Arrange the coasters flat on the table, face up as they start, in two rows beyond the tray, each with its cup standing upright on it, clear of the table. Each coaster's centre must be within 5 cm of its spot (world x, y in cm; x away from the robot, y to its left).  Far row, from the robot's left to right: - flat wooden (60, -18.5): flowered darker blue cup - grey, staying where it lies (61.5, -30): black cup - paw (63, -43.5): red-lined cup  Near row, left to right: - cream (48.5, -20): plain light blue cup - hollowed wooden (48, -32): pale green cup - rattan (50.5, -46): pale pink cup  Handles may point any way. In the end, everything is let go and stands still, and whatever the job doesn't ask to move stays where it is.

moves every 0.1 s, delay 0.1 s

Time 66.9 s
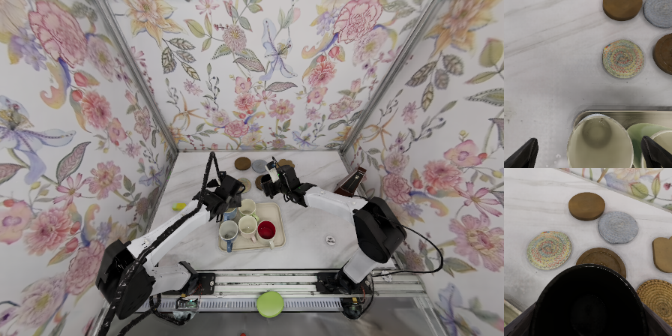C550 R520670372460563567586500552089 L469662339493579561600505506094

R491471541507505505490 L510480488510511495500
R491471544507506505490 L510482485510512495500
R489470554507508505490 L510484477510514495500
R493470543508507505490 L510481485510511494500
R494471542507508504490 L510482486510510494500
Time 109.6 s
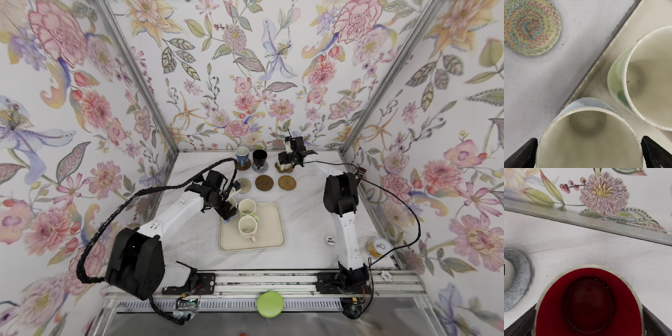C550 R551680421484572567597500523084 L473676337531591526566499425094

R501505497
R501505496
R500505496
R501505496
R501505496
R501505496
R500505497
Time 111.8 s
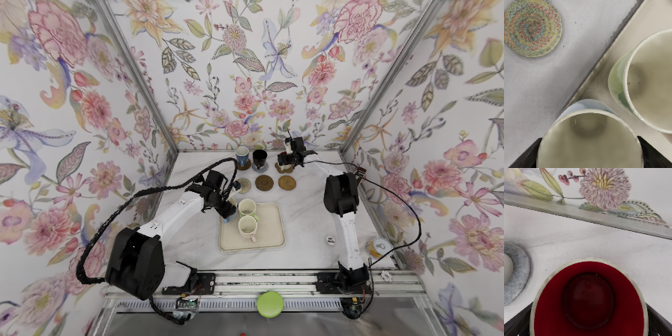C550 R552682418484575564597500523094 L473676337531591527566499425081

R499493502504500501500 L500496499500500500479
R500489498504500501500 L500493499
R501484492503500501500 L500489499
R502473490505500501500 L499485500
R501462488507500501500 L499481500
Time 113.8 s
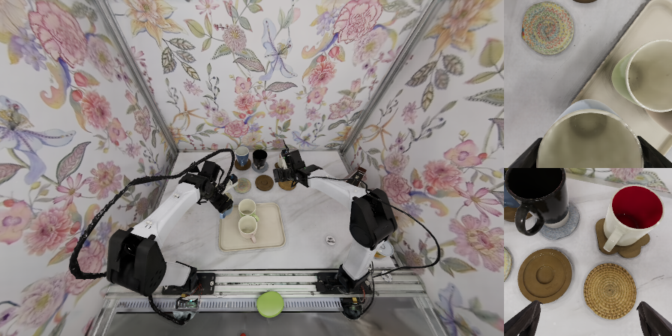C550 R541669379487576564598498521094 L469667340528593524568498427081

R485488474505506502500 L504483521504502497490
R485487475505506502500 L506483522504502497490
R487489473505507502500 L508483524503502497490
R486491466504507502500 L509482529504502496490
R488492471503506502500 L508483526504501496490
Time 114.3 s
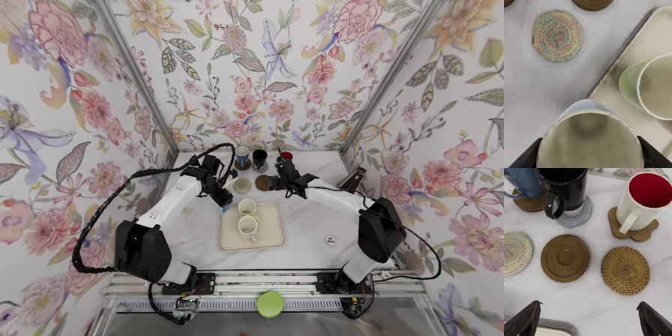C550 R532667365488574566598498520094 L470664346528593524568499426081

R489491472503507501500 L509484526504501496490
R490492472503508501500 L512484530503501496490
R487493465503508500500 L515483535503501496490
R490494470502506501500 L514485530503501496490
R491492472502507501500 L516487528503501496490
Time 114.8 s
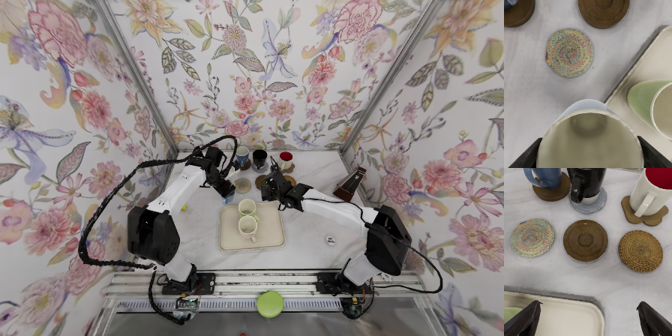C550 R523666352489574566598498519094 L472663356528593525568499427081

R491491471502508501500 L517488528503500497490
R487490467503508500500 L520488533503500496490
R487488473503507501500 L518489528503500497490
R487484476504508502500 L518491527503500497490
R485482477504509502500 L519493527502499497490
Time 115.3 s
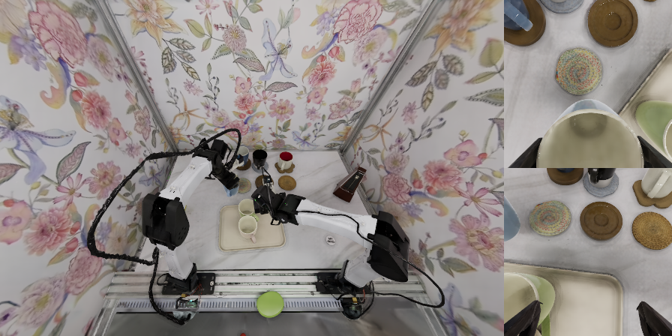C550 R516665339491575566599497516094 L476662365528593525568499427081

R481484473504509502500 L521494531503499497490
R484489477503507501500 L518494527503499497490
R486499477503507499500 L516496524503499498490
R487505476502508498500 L515497523503499498490
R481505472503508498500 L517498526503499498490
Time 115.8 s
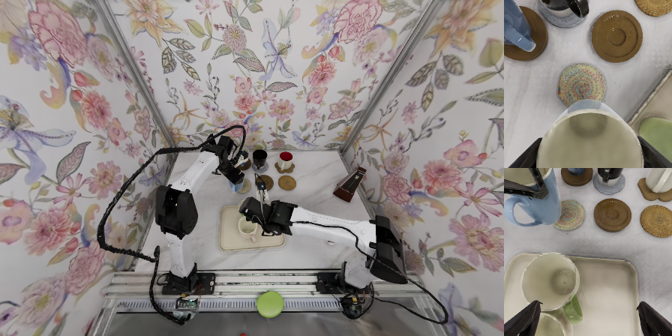C550 R508662328492574567599499512094 L481664373528593524569498427081

R483503476503507499500 L515498523503499498490
R487504480503507499500 L513499519503499498490
R491506484504508499500 L510499515503499498490
R491507484504507499500 L510497515504499498490
R490507484504506499500 L510496516505500498490
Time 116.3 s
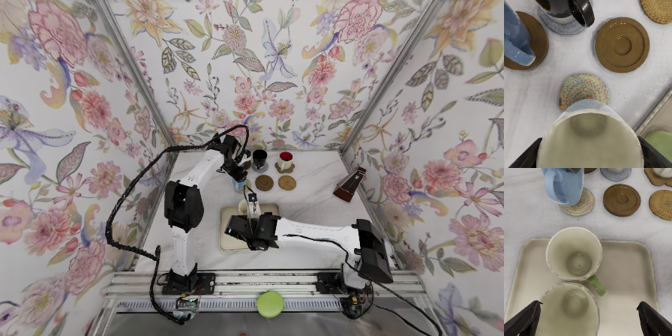C550 R500665317495574567600499509094 L484668377528593523569497428081

R493505488504505499500 L510495517505500497490
R495501495504505500500 L510493517506500497490
R497501497504504500500 L510492517506500497490
R497502497504504499500 L509492516506500497490
R496503496504503499500 L509493515506500497490
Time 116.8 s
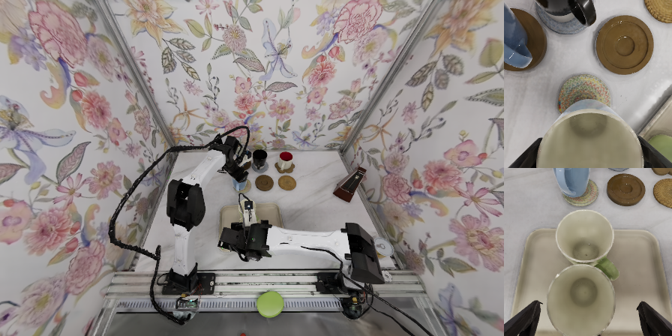C550 R497667312496574567600499507094 L485670377527594522569497428081

R496503496504503499500 L509493515506500497490
R496503496504503499500 L509494515506500497490
R496502497504503499500 L509496514505500497490
R497501499504502498500 L508496513505500497490
R499500501504502498500 L508495512505500498490
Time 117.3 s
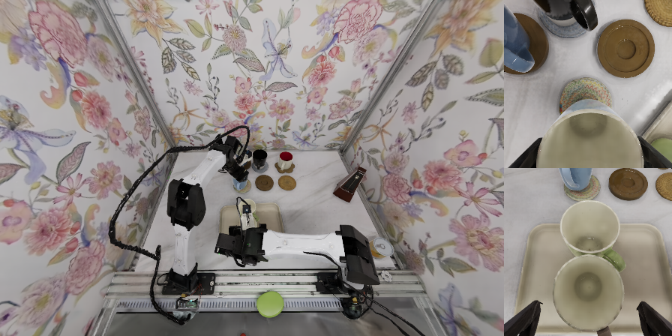C550 R495668309497574567600500506094 L485670379528593524570497428081

R500499503505502498500 L508495512504500498490
R500498503505502499500 L507495511504500498490
R500499503505502498500 L507495511504500498490
R500499503504501498500 L506493510504500498490
R500499502503501498500 L505491509504500498490
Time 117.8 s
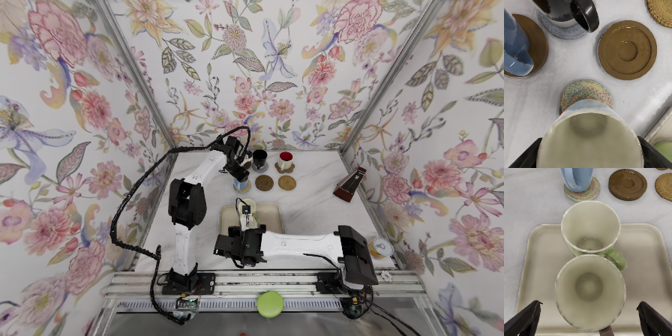C550 R495668310498573569600499505094 L486671380528593525570498428081

R501499502 L504492506503500498490
L502496503
hold
hold
hold
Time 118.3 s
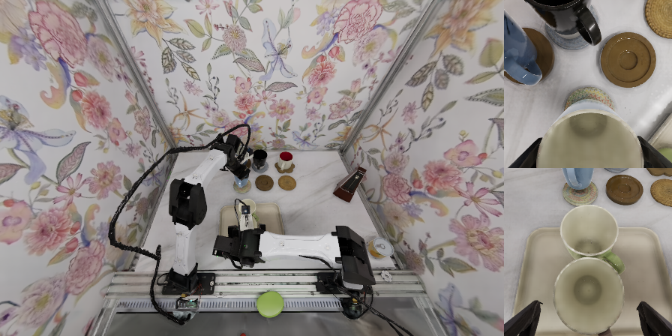C550 R495668310499571570600498504094 L487669382529592528570499428081

hold
R500507502 L500505498
R499512505 L500508498
R500512505 L500509498
R502516507 L499511497
R502517507 L499512496
R502517508 L499512496
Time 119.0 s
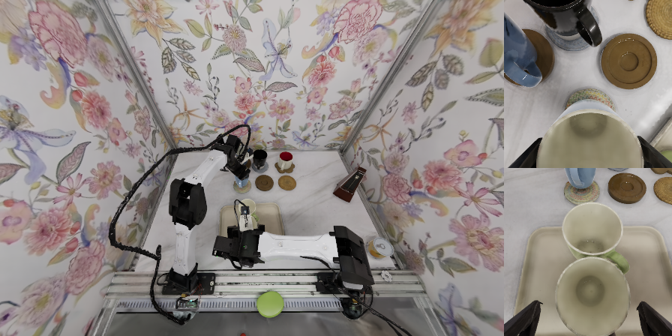C550 R494670311498571570600499504094 L487670382530591528570500428081

R503516509 L499512496
R503514508 L499510496
R503514507 L499510496
R502514507 L499511497
R503515507 L499512496
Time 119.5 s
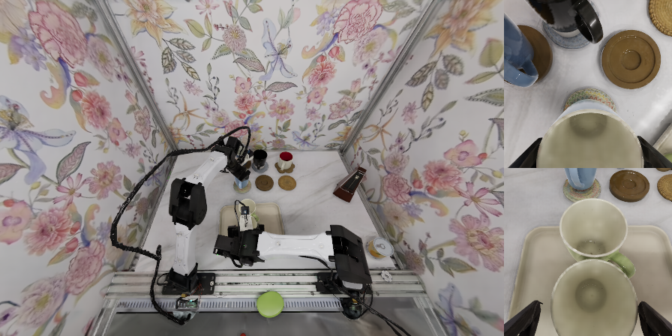C550 R494673312498571571600499504094 L487672382530591528570499428081

R504513506 L499510496
R504510505 L499507496
R504508504 L499505497
R504508503 L499505497
R504508503 L499505496
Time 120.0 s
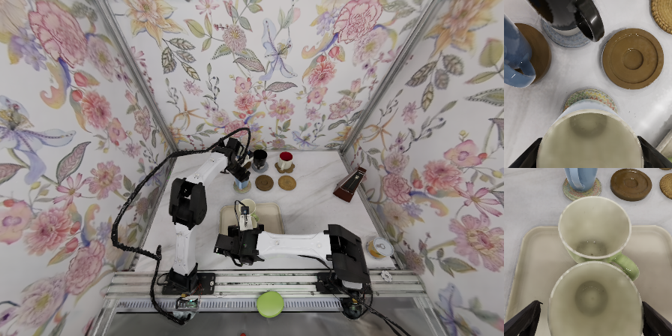C550 R494674313498571571600499504094 L487674382530591528570500428081

R505508503 L499505496
R504506503 L499504496
R502504501 L499501497
L499501497
R499501498 L499501497
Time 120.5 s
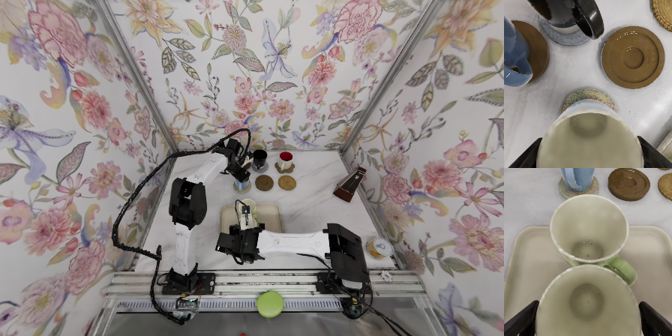C550 R495676314499571571600497504094 L487675382530591528570499428081

R499501498 L499500497
L499500497
L499500497
L499500498
L499500498
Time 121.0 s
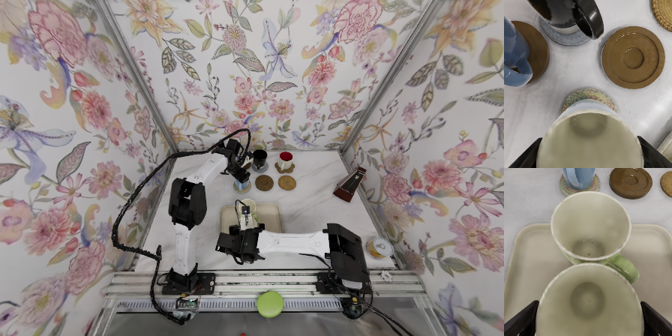C550 R495677314499572570600497505094 L487675382530591528570499428081

L499500498
L499500498
L499500498
L500500498
L500500497
L499500498
L499500498
L499500498
L500500498
L500500498
R500499500500500500464 L500500498499500500515
R500499500500500500464 L499500498499500500515
R500499500500500501480 L499500498500500500513
R500499500500500501479 L500498503
R500494498500500501479 L498494503503500500500
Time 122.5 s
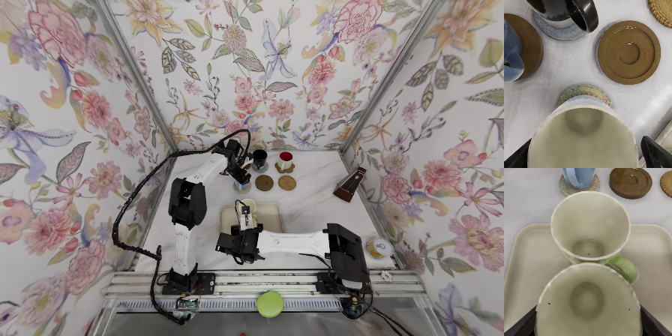C550 R495677314499572570600497505081 L487676380530592525569497428094

R499489496 L496491502503500500500
R500480493 L494486500503500500500
R501472491 L493484496
R505463484 L491483494
R507455480503501504490 L489483493
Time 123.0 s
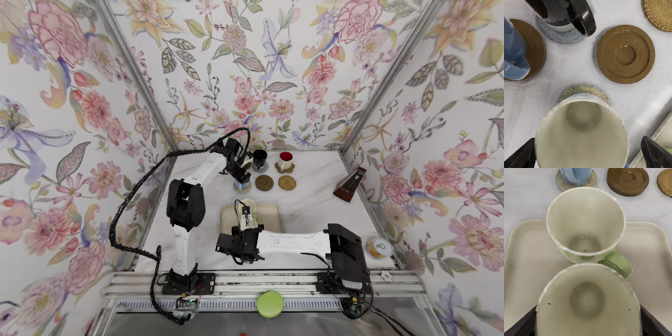C550 R497675312502574568600493505081 L487671379531591527569498428094

R518453478503501505490 L486482491
R528453479504502506490 L485481489500499501500
R525461488504502506490 L488487491
R533473497504503504490 L491490490501497501500
R538483505504503502490 L492493488501495500500
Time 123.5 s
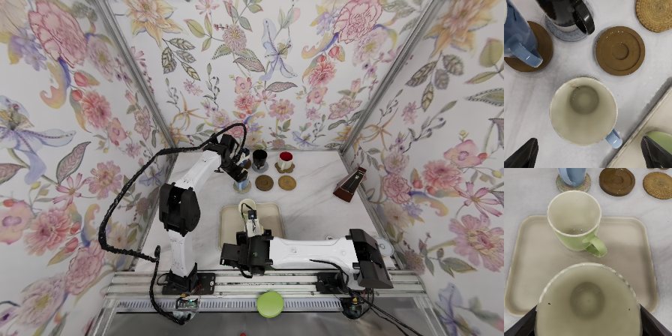C550 R504665304499574567600496506081 L483663375531591528570498429094

R537486507504502502490 L493495490501494500500
R533483517505502504490 L495493491503492500500
R529481528505501506490 L498493492504490500500
R530483535505501505490 L498495490504488500500
R520484528504500505490 L500495497504490500500
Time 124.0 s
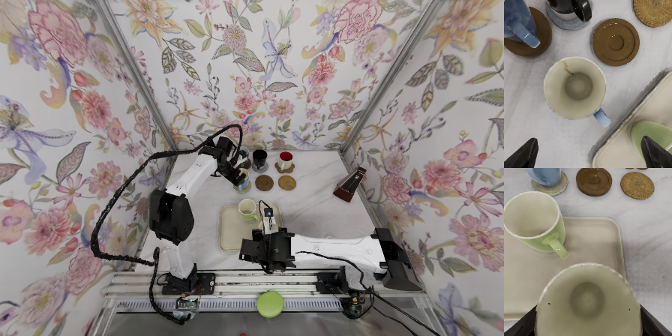C550 R520666309503574567600494502081 L481661367529591529576496435094

R513484529504498505490 L502496497505489500500
R511486533504497505490 L502498496506488500500
R515487538504497504490 L502500490505486500500
R512485533505498504490 L502497495506488500500
R507483534505497505490 L503495498507487500500
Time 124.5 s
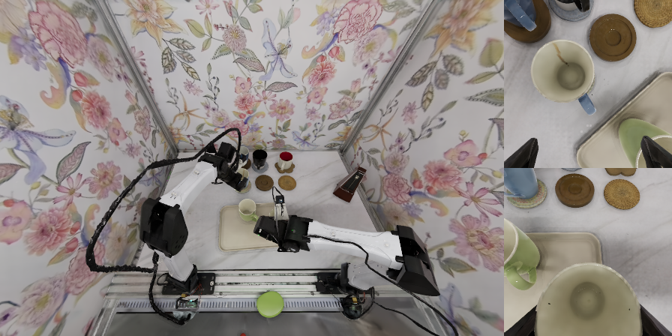C550 R529666319504575566600493501081 L482661361527591532582496442094

R506484537505497505490 L503498498507486500500
R508484542505497506490 L504500493506485500500
R507483536506498506490 L503499497506487500500
R504482536507496506490 L502498498507486500500
R503481539507496506490 L502498498507485500500
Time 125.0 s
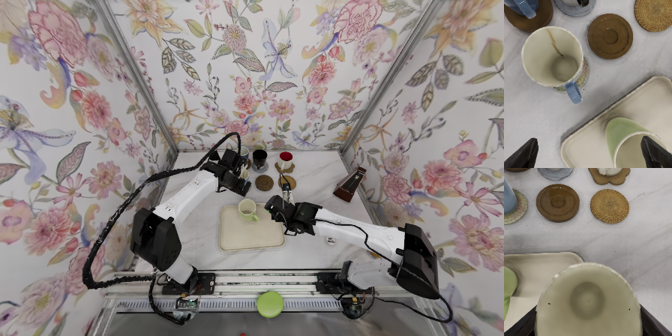C550 R537667333505576565600492500081 L485660355524589538588497453094

R504480545507496506490 L504500493507484500500
R503480540507498506490 L503499497507487500500
R501481541507497506490 L502499498507486500500
R498481545507496506490 L502500498507485500500
R498479552508496506490 L503501494507484500500
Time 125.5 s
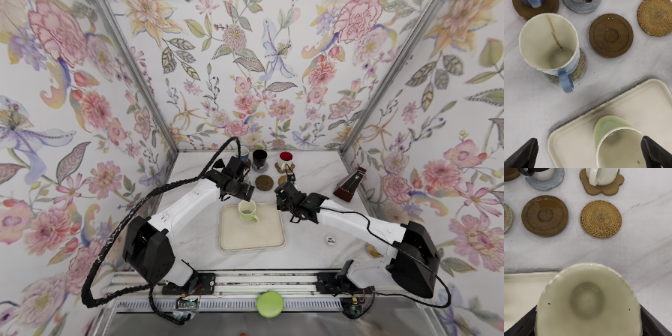C550 R543668344505578563600493502081 L487661348519588543594498465094

R496475547510497507490 L503500496507486501500
R495472549511497507490 L502499497507485500500
R495472551510497507490 L501500498508484501500
R496472558510497507490 L502502494507483501500
R497472551511498507490 L501501497507486501500
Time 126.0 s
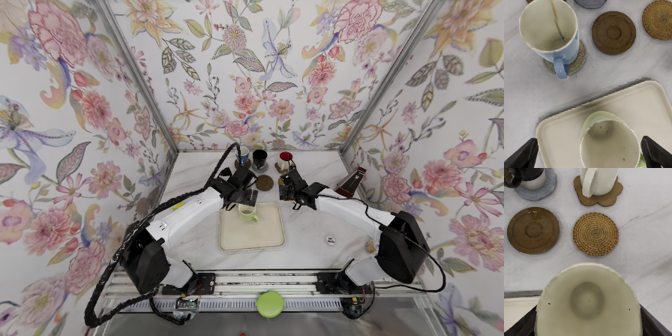C550 R548669358504579562600493501081 L491662342513587548597499476094

R497473550511498506490 L501501497507485501500
R496474551511497506490 L500503495507484501500
R496475557511497506490 L501504493508483501500
R497475550511498506490 L499504495507485502500
R496477544512498505490 L497504496507485502500
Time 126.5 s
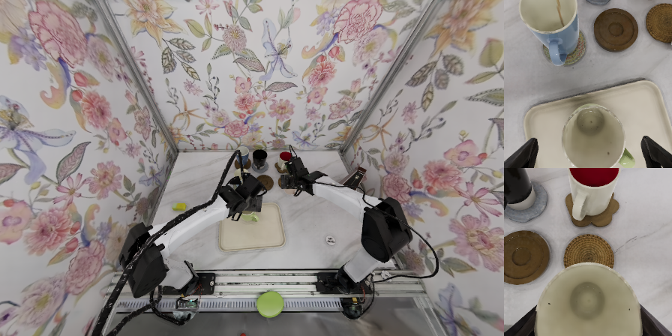C550 R552671372504579561600494501081 L494663336507585552599499489094

R493479539512497505490 L497505497507485502500
R492480538512498506490 L497507495506486503500
R493480537512498506490 L496508496505487503500
R494477535512499506490 L494508499505488504500
R492473531513499505490 L493508501504490505500
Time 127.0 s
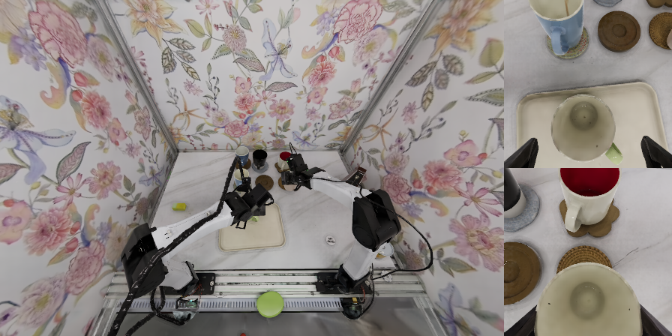C550 R553674378503580560600494502081 L496664333503583555600496499094

R491473529513499505490 L493509501504492505500
R492474527513499505490 L493511501503493506500
R492477527512499505490 L494512501503493506500
R493479527512499505490 L495512501503493506500
R494481526512499505490 L495513500503493506500
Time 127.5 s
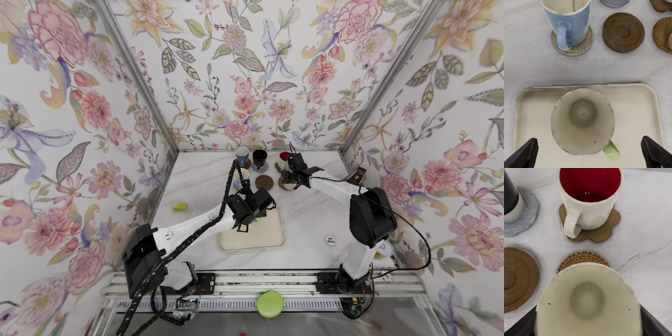C550 R553675381502579561600495503081 L497664331501582557600495506094

R494481523511500505490 L494512502503495507500
R494481521510500505490 L493511503503496507500
R494481519509500504490 L492509505503496507500
R494481518509500504490 L493509505503497507500
R494481518509500504490 L494509505503497506500
